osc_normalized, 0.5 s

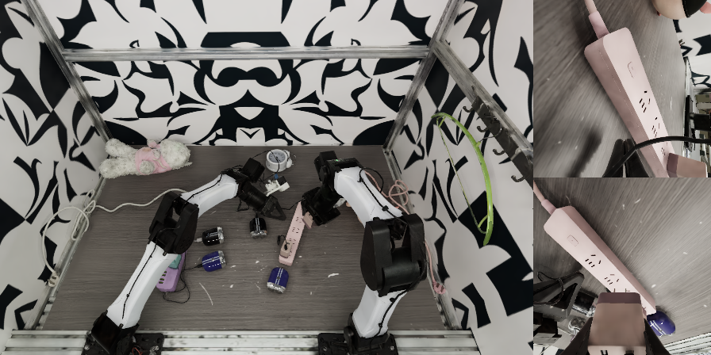R 329 -203 118, 3 25 -97, -83 -53 -16, 40. L 389 -122 28, -30 -78 -54, -55 -32 77, 0. Camera -132 -67 891, 63 0 -78, 0 -100 0

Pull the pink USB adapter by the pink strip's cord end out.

[0.001, -0.001, 0.000, 0.000, -0.001, -0.003, 1.00, 0.016, -0.014, 0.130, -0.078, -0.033, -0.017, 1.00]
